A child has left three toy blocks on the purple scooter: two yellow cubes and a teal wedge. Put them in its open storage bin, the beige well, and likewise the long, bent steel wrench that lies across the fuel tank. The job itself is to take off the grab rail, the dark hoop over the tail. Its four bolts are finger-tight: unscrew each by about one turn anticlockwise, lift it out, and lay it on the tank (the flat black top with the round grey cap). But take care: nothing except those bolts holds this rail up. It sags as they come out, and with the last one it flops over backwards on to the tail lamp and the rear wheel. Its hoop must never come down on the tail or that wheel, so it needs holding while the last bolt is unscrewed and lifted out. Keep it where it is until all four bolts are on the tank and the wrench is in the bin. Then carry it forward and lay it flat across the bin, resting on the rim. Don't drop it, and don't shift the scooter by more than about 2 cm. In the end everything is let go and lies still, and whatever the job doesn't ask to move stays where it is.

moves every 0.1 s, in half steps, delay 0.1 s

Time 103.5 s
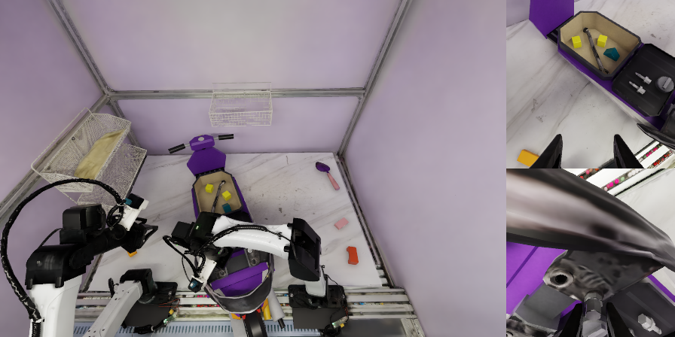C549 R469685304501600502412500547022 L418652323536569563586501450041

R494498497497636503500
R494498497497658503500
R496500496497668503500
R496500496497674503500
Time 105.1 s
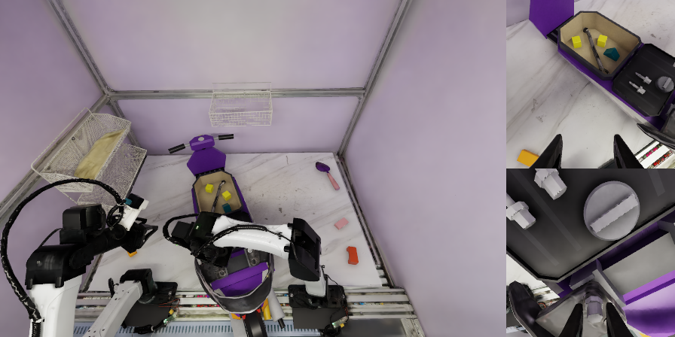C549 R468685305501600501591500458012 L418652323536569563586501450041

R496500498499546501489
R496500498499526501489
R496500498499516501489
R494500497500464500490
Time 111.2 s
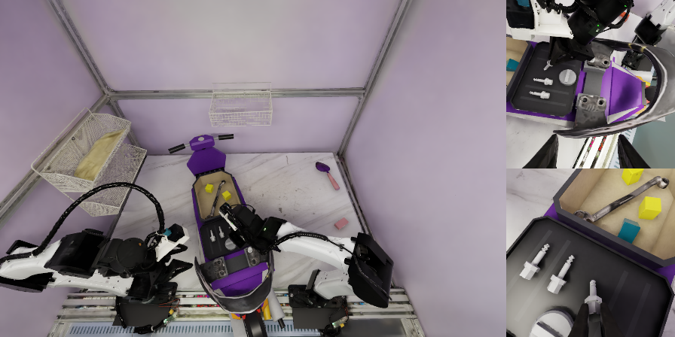C549 R478686334451575544565497576012 L456654295571567520541483410052

R491492514505506514518 L597504416455558482510
R491490514504506513518 L597500413451560480507
R494490511505506511515 L600500411450562479511
R488482511505504511500 L601500409448564477508
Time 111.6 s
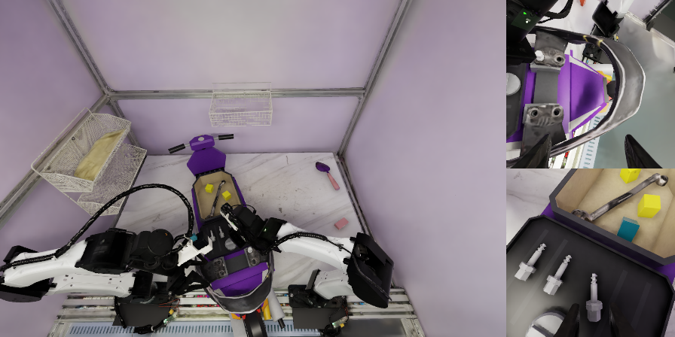C549 R478687335451574545567499575028 L470659285574566486520460411066

R490484507505502509500 L595510426457550481509
R493484504504500507500 L589516446466536485505
R497488503 L562516458479524490500
R499492501 L542514463486516491500
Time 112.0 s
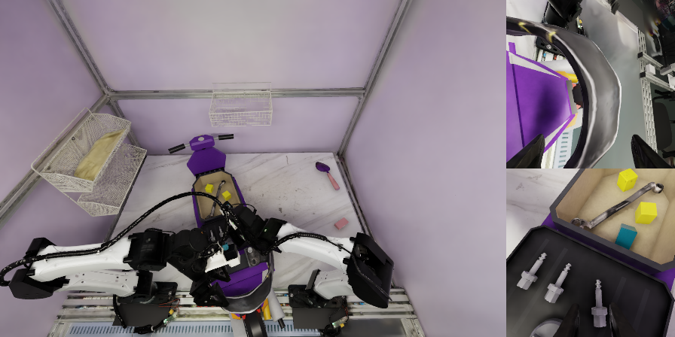C549 R477685336448571547567500574028 L484666277569561460504443418074

R500498500 L521506472492510494500
L510500482494506494500
L507494490496504496500
L504496493496504496500
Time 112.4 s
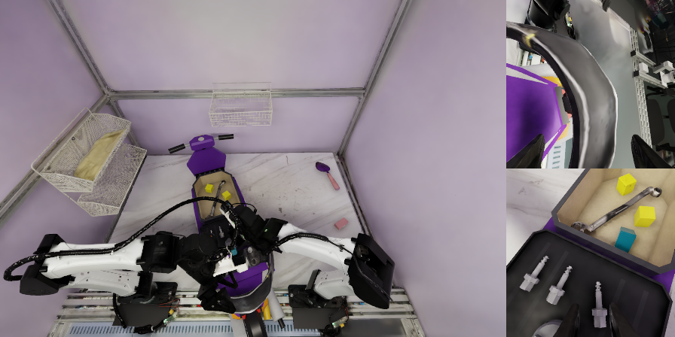C549 R477685336448571548567500574028 L486667275568559457500441419074

L502498493
L503498494
L502500496
hold
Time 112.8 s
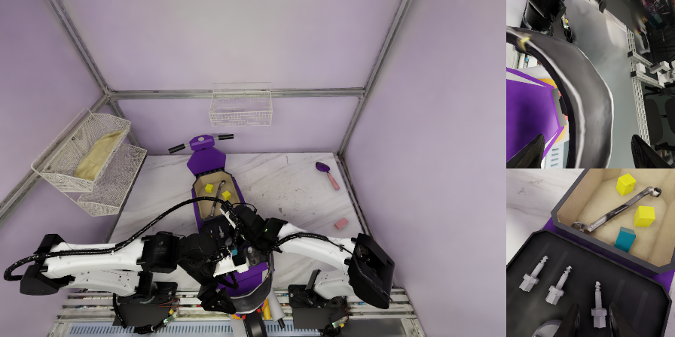C549 R477685336448571548567500574028 L486666274569557455498440420074

hold
hold
hold
hold
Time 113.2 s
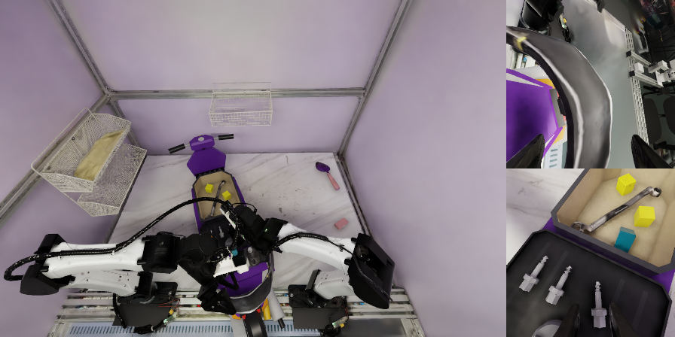C549 R477685336448571548567500574028 L486666274568557454497439421074

L514502498501496499500
L527502494502494496500
R526502487487518493500 L533512485502496496500
R550500477475536485500 L533520482
R557478465465556486500 L530520485504496499500
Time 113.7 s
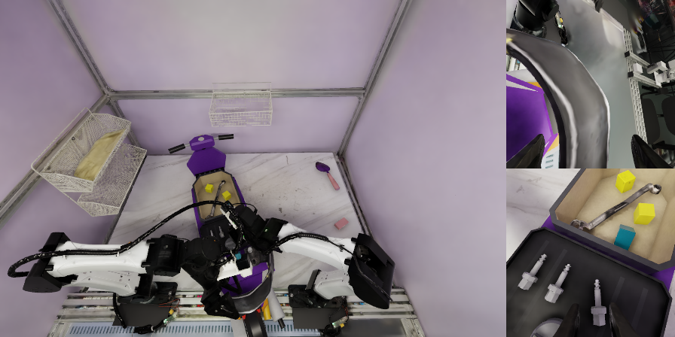C549 R480686335453575547571501570028 L489668270568556453497438421074

R551450460462570495500 L527514491504496499500
R547448450458582496500 L523508498504494499500
R555468445449592493500 L518506499504494499500
R562490438441604487500 L513502502504496499500
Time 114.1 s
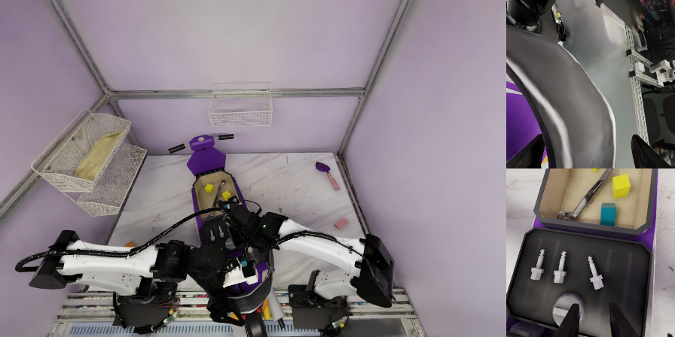C549 R483676330466583544589515542028 L492671268567557453497438421074

R567504434434610483500 L510500504504496499500
R563506427428618483500 L507498507504496499500
R557502421423624485500 L507496507504496496500
R549512426427616487500 L507496507504496496494
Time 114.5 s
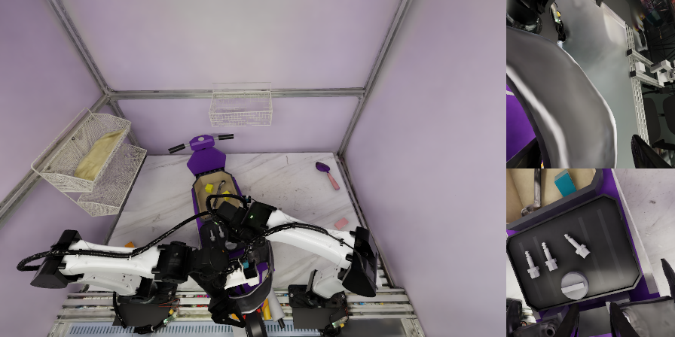C549 R488675322486595527597518486028 L492672267567557453497438421074

R546524435432606487500 L506496506503496497494
R547534450449576485500 L503498506504496499491
R541534464465550484500 L501498504503496500495
R532526473479526484500 L501498501501498499466
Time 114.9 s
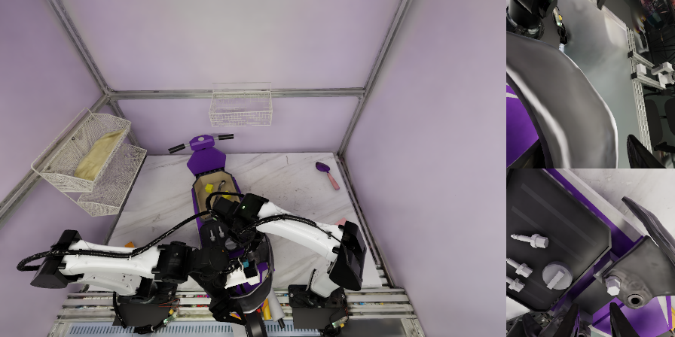C549 R491678316493600506583509445028 L493672268568557455498440420064

R527522479486514486500 L500498500500500500469
R523514484489508486500 L500496500500500500484
R522512485492504486500 L499496499499502499484
R522510488493504487500 L499496499499502499484
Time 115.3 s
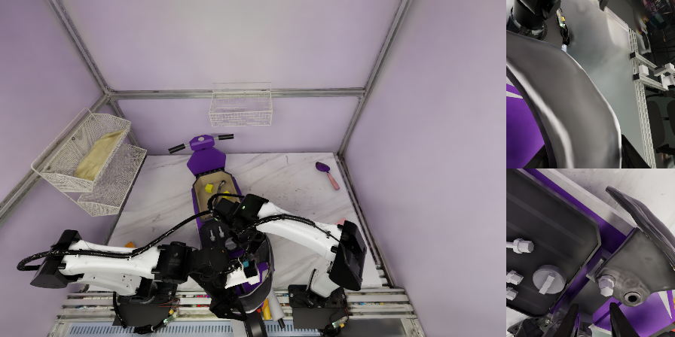C549 R492680315494600503580507441028 L493672268568558456499440420049

R522510488493502487500 L499496499
R520508489493502487500 L499496499
R516508490495502489500 L499496499
R510504493496500493500 L500496497
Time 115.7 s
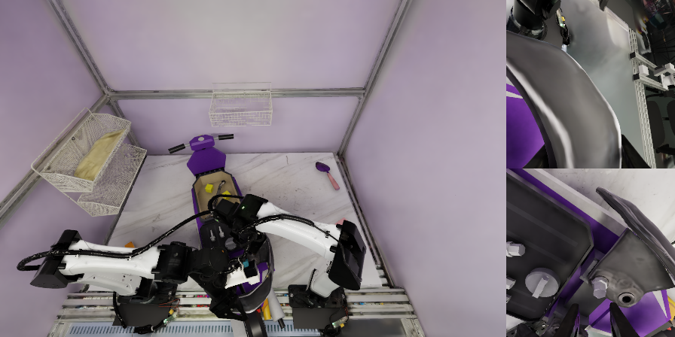C549 R494681314499600501580501440028 L493672268568558456499440420049

R506500497 L499496496
L499496496
L500496497
L500496497
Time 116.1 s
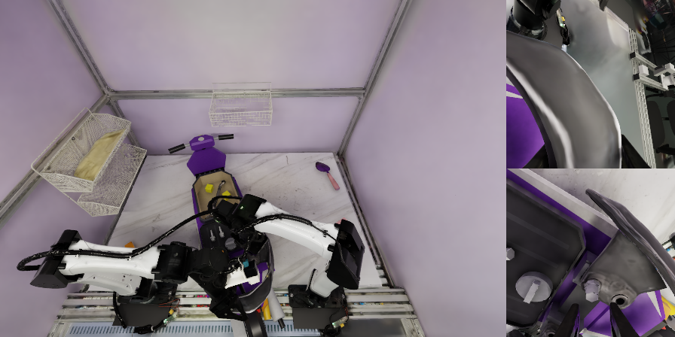C549 R495681314501600500579499439028 L493672268568558456499440420049

L499496496
L499496496
L500496497
L500496497
L500496497
L500496497
L500496497
L500496497
L500498497
L500498497
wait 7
R497506500
R497514500
R499520501 L500500500
R501526499
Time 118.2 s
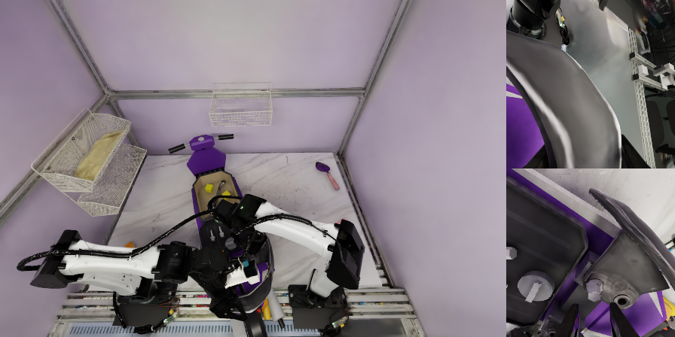C549 R494682314500600500580500440028 L493672268568558455499440420049

R503528497
R501524499
R501518499
R501512499
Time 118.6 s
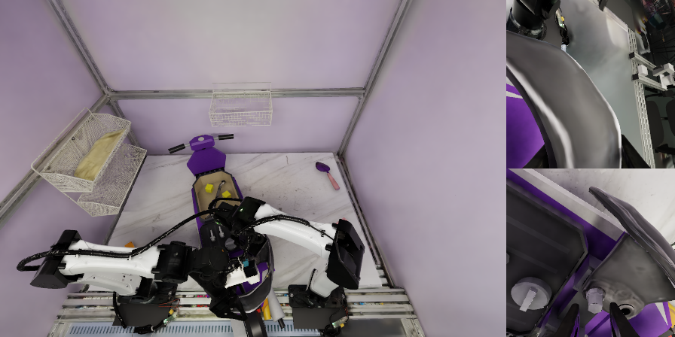C549 R494684314500600500580500440028 L493672269568557455498440420049

R503508497
R506508497
R506508497
R506506497499500499494
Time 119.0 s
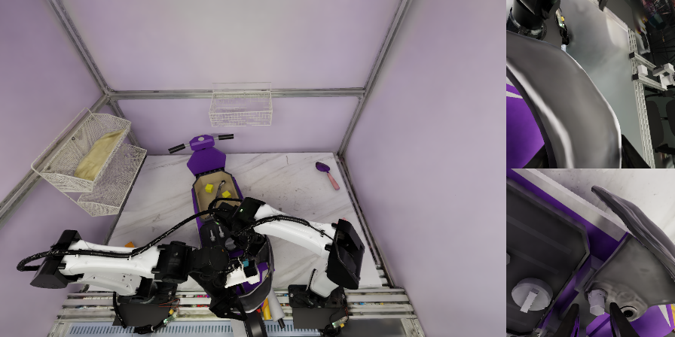C549 R494685314500600500580500440028 L493672269568557455498439420049

R503504497500500500494
hold
hold
hold
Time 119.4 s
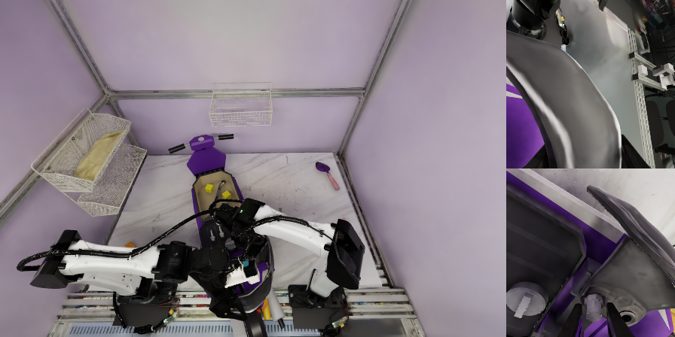C549 R494686314500600500580500440023 L493672269568557455498439420049

hold
R500498500500500500477
R500500500500500500477
R500500500500500500490
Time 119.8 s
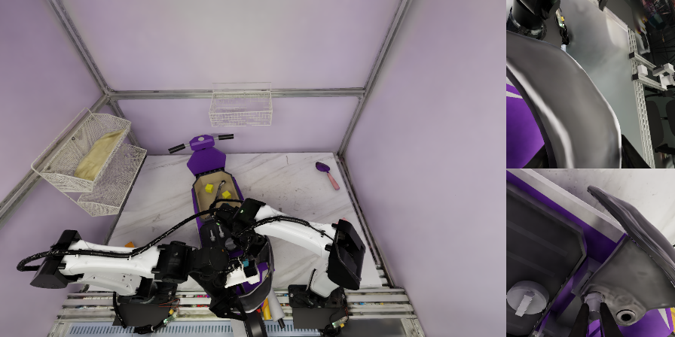C549 R494686314500600500580500440011 L493672269568557455498439420049

R500500500500500500490
R500500500500500500490
R500498500501456499490
R500498500501412499490
R500498500501374499490
R500498500501356499490
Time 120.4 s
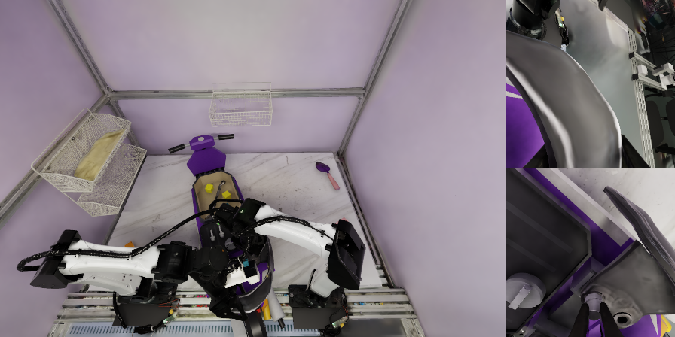C549 R494686314500600500594500465011 L493672268568557455498439420049

R499498501501346499490
R499498501503340500490
R499498501503338500490
R499496501503336500490
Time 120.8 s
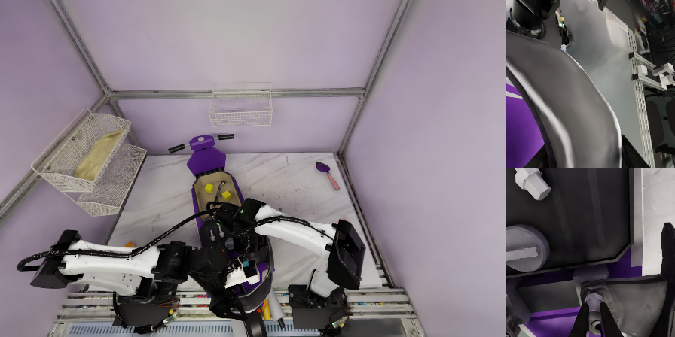C549 R495686313500600500593500537011 L493672268568557455498439420049

R499496501503336500490
R497496503503336500490
R497496503503336500490
R496496501503336500490
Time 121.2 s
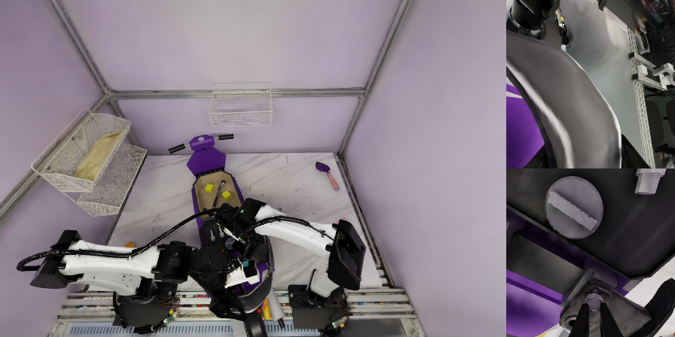C549 R495685313500600500541500591011 L493672268568557455498439420049

R497496503503380500514
R497496503501424501511
R497496503501460501509
R496498501501480501500
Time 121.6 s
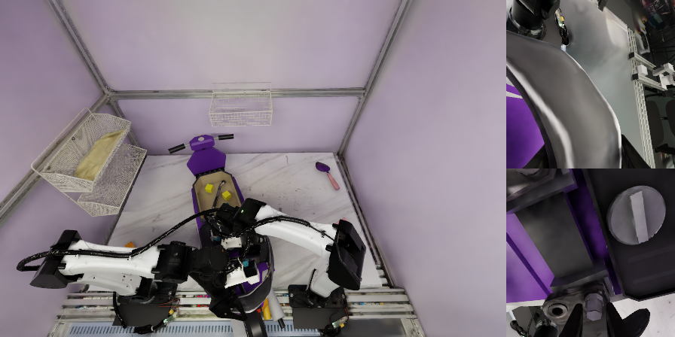C549 R495685313500600500495500600022 L493672268568557455498439420049

R494496503501490501500
R496496504501494501500
R497498503500540500500
R497498503500588500500
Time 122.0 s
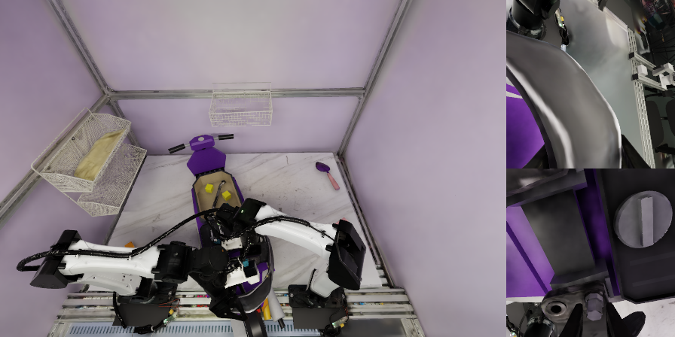C549 R495685313500600500492500600022 L493672268569557455498439420049

R494498503500626500500
R494498503500648500500
R494498503500658500500
R496498504500664500500
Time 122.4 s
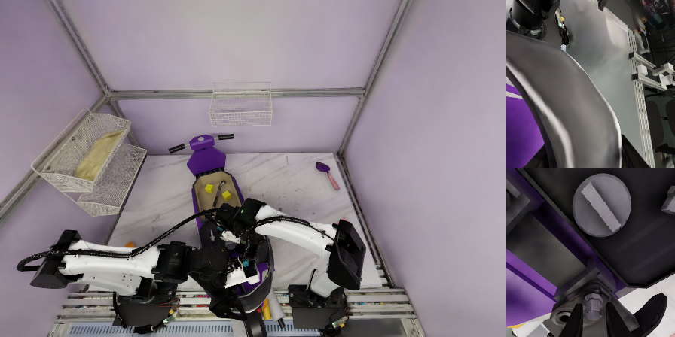C549 R495685313501600500550500586022 L493672268569557455498439420049

R494498503500666500500
R494498503500666500500
R494498503499668501500
R496498501500668503500
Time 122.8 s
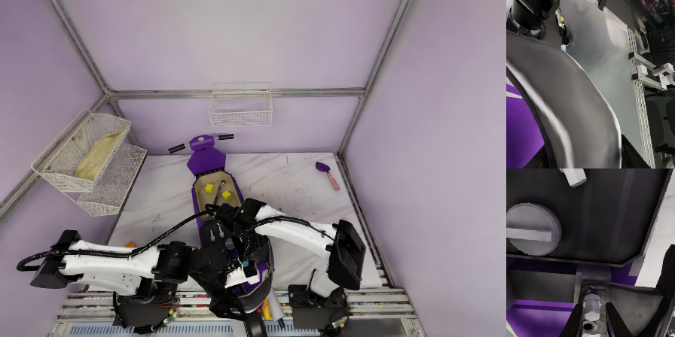C549 R495685314501600500596499528022 L493672268568557455498439420049

R494498500500668503500
R494498500499668501500
R494498500500624503479
R496498501499580501479
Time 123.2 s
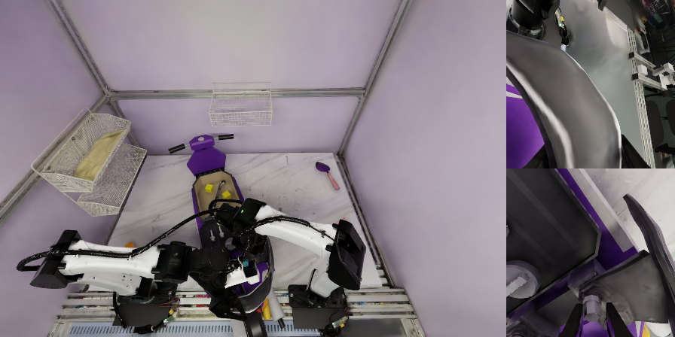C549 R495685314501600500590500456012 L493672268568557455498439420049

R496498501500544500489
R496498501500526500489
R496498501500516500489
R496498501500466500490
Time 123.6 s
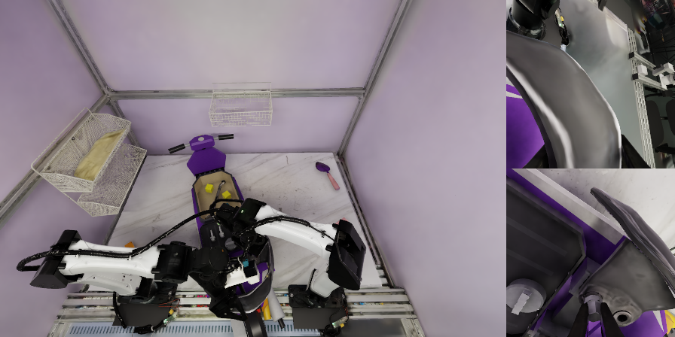C549 R495685314501600500581500442012 L493672268568557455498439420049

R496498501500418500490
R496496501500376500490
R496496501500354500490
R496496501500344500490
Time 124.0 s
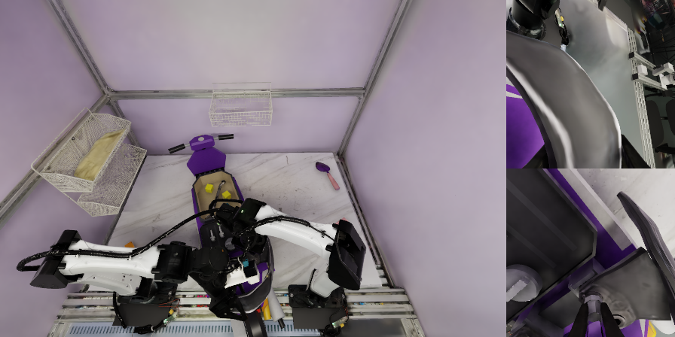C549 R495685314501600500598500481012 L493672268568557455498439420049

R494496500500338500490
R494496500500336500490
R494498500500334500490
R494498500500334500490
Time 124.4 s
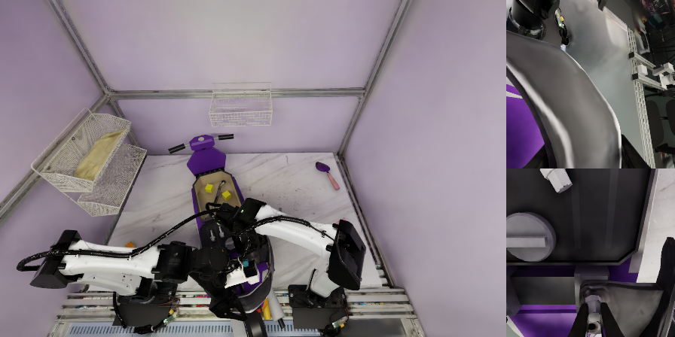C549 R495685314500600501585499553012 L493672268568557455498439420049

R494496500500334500490
R496496501500332500490
R497496500500332500490
R497498500500376500514
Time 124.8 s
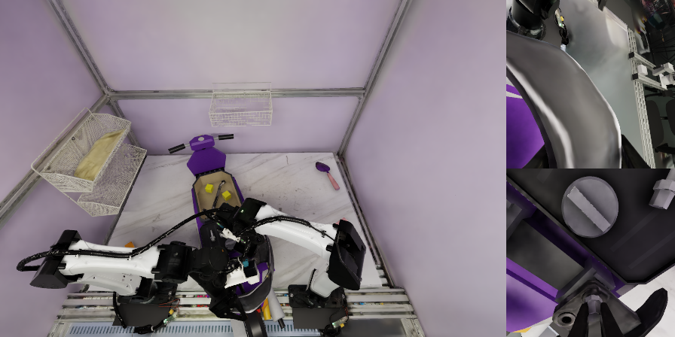C549 R495685314500600501524499597012 L493672268568557455498439420049

R497498500500422500510
R497498500500458500508
R497498500500476500500
R497498500500486500500
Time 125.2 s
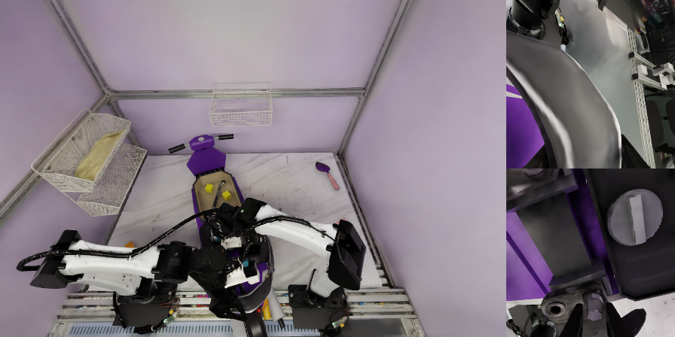C549 R495685314500600501494499600022 L493672268568557455498439420049

R497498500500490500500
hold
R499498499500542500500
R500500500497588500500
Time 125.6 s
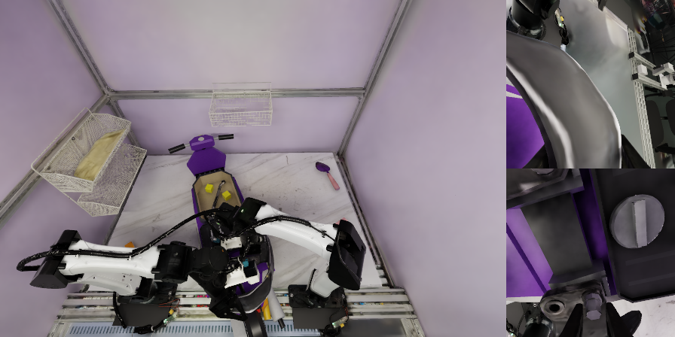C549 R494684314500600501493499600022 L493672268568557455498439420049

R501502499497628500500
R501502499497648500500
R500502497497658500500
R501502499497662500500
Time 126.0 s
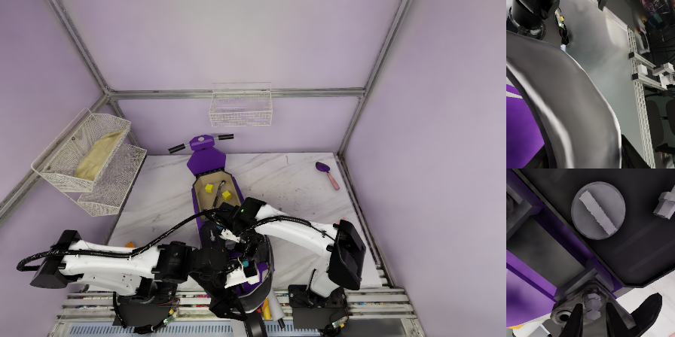C549 R494684314499600501551499586022 L493672268568557455498439420049

R501502499497666500500
R501502499497666500500
R501502499497668500500
R501502499497668500500
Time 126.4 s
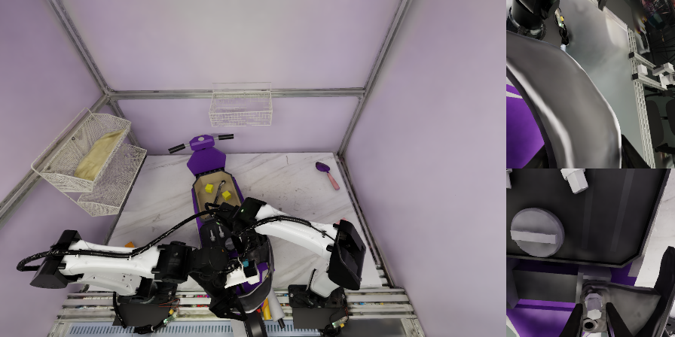C549 R494684314500600501596500528022 L493672268568557455498439420049

R500504497497668500500
R500504497497668500500
R501504499497624500479
R500504500499580499479
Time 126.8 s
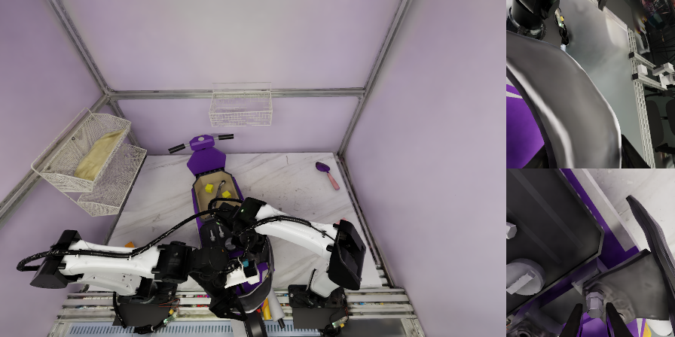C549 R494684314500600501590501456012 L493672268568557455498439420049

R500504500499544499489
R500504500499526499489
R500504500499518499489
R500502500499468499490
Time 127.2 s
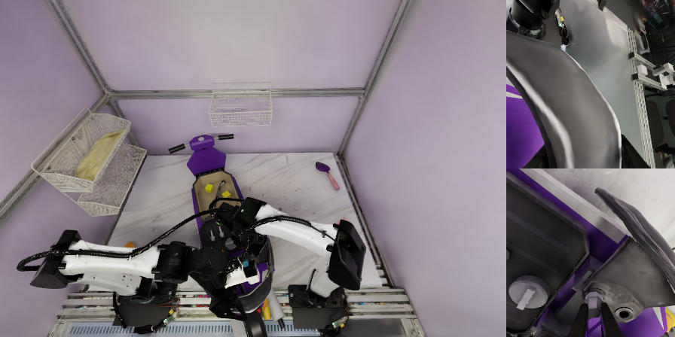C549 R494684314500600501582501442012 L493672268568557455498439420049

R499502499499420499490
R499502499500378497490
R499502499501354499490
R500502500501344499490
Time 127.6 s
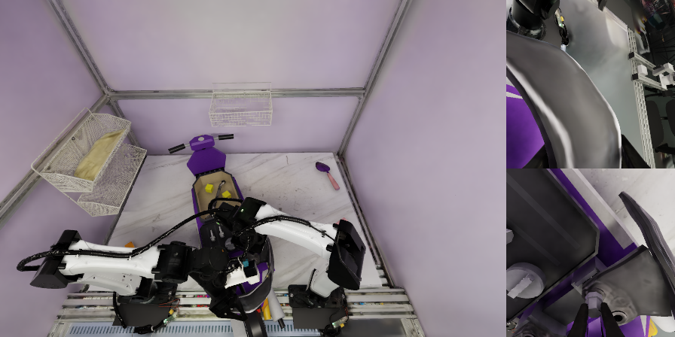C549 R494684314500600500598500479012 L493672268568557455498439420049

R501502501501336499490
R501502501501376499490
R499502501501420499490
R499502501500456500490
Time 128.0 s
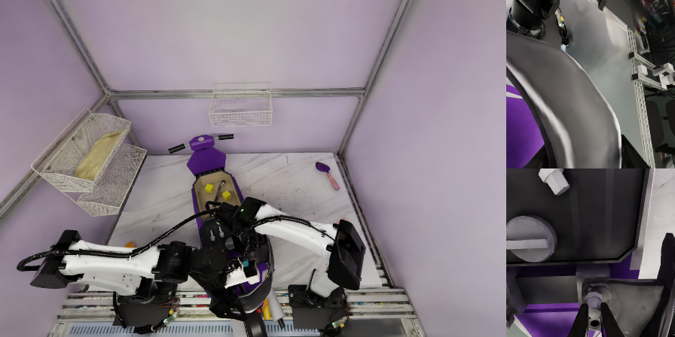C549 R494684314500600500592500539012 L493672268568557455498439420049

R500502503500476500490
R500502503500486500490
R499502501500490500490
R499502501500494500490
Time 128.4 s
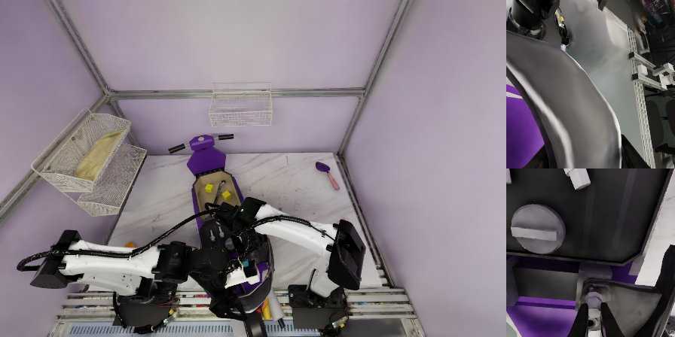C549 R494684314500600500588500547012 L493672268568557455498439420049

hold
hold
R500502500501456499490
R500502500501412499490
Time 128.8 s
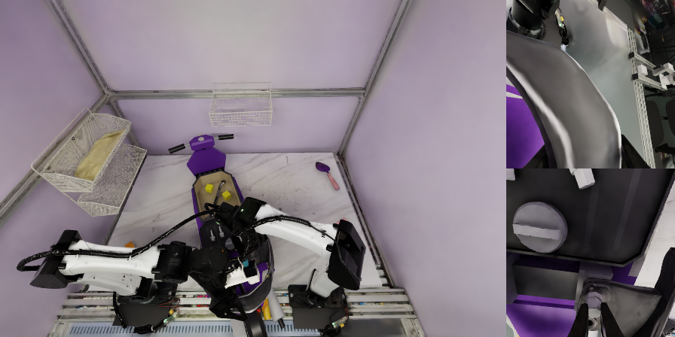C549 R494684314500600500585500552012 L493672268568557455498439420049

R500500500501376499490
R501500501501358499490
R501500501501348499490
R500500500501344499490
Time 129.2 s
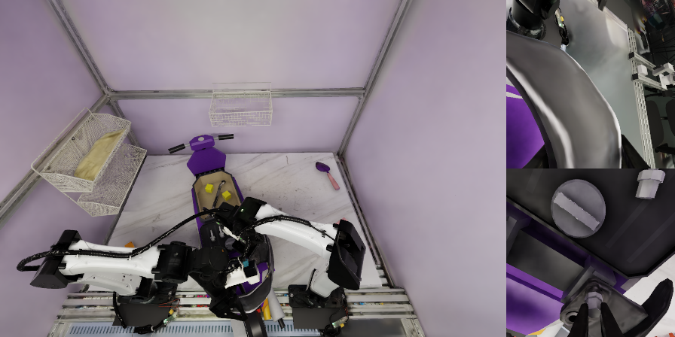C549 R495684313500600500539500592012 L493672268568557455498439420049

R500492500501386499490
R501484501501430499490
R500478503501464499490
R500472503503482500490
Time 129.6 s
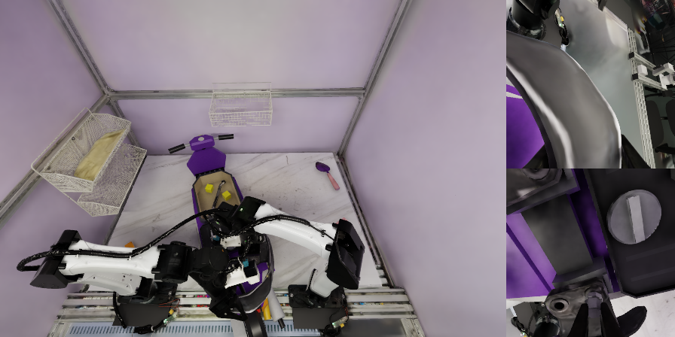C549 R495683313501600499494501600012 L493672268568557455498439420049

R500476503504492502490
R503480503
R503480503
R501476504
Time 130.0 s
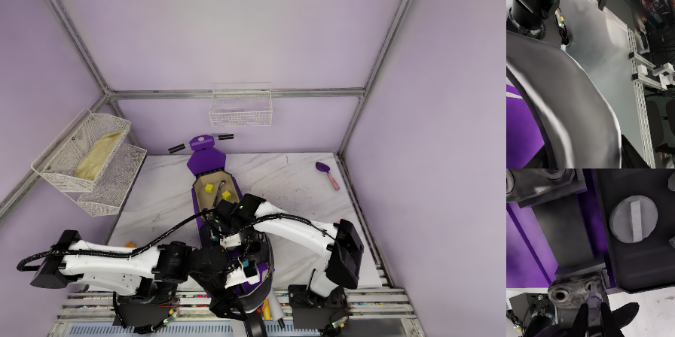C549 R494680314501600500490501600012 L493672268568557455498439420049

R501474504
R503476503
R503480503
R503488503
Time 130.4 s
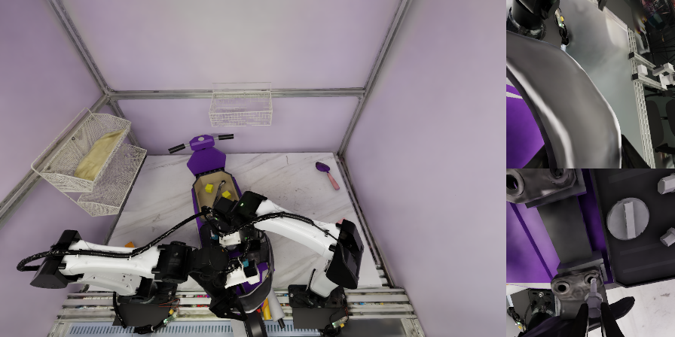C549 R494677314499600501490499599012 L493672268568557455498439420049

R507494499
R509498497
R507498499
R507498499
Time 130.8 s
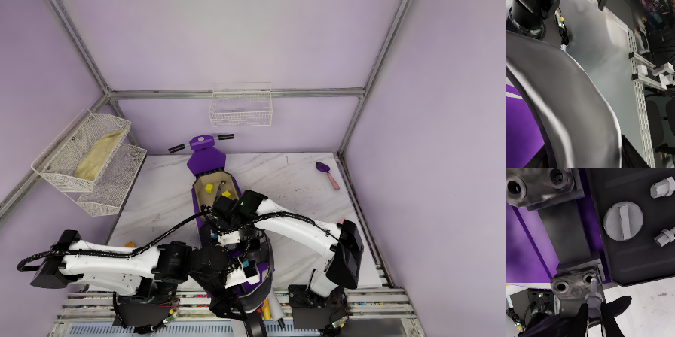C549 R494676314499600501490499599012 L493672268568557455498439420049

R507498499
R507498499
R504498499
hold
hold
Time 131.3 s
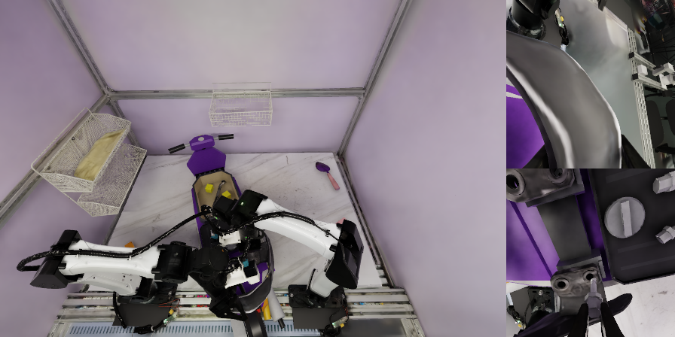C549 R495676314501600501490499599012 L493672268568557455498439420049

hold
hold
R477486516507518521490
R455472534512534541490
R448468561520554564490
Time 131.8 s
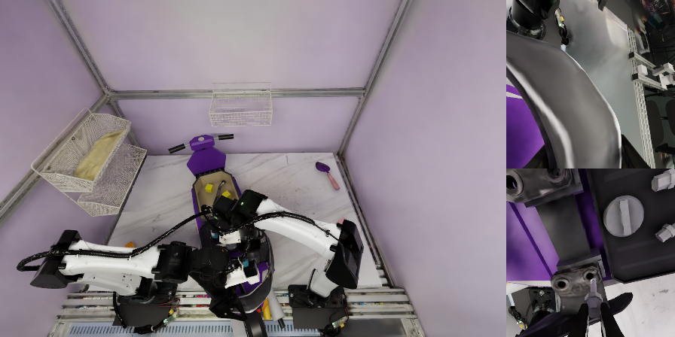C549 R493675315497600503495497600012 L493672268568557455498439420049

R450470581522568578490
R458484587522572581490
R452488592523572583490
R445490591525566581490
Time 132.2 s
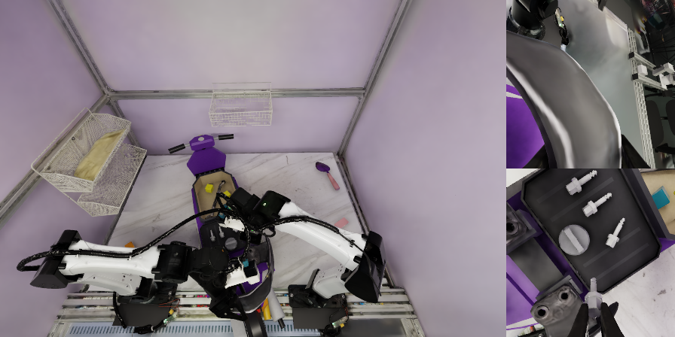C549 R491674325470593521532489594012 L493672268568557455498439420049

R444486595525564581490
R451492588525556573490
R461498581525550564490
R469506563521536549490
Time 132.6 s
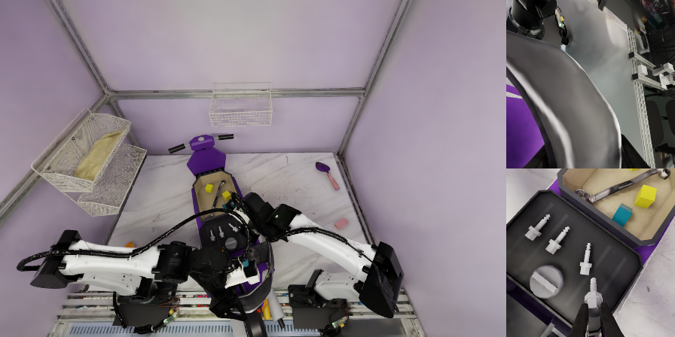C549 R488680334454581537559496581012 L493672268568557455498439420049

R473506547517524536490
R479504536515514527490
R487508527512508519490
R490502521511506514490
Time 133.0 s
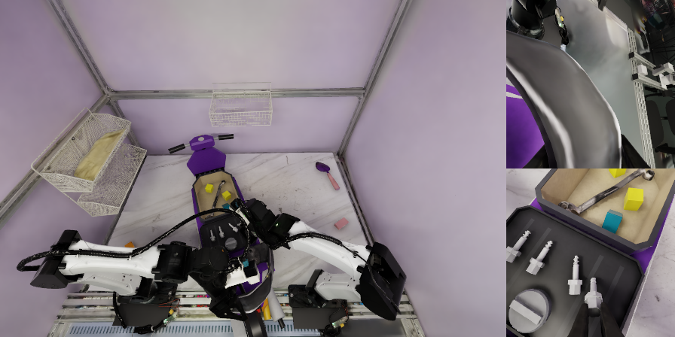C549 R487686337451576543566499575012 L493672268568557455498439420049

R490494521510504513490
R492494518508504512490
R494494517507504510490
R493492515507504510518
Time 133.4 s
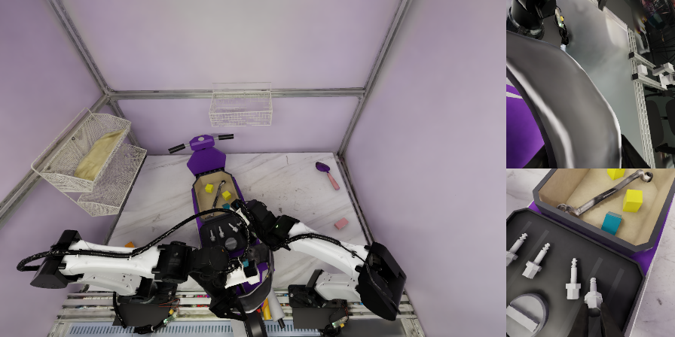C549 R487686337450575544566499575012 L493672268568557455498439420049

R494492514507504510518
R494492514507502507515
R494490511507502507500
R493488510506500506500
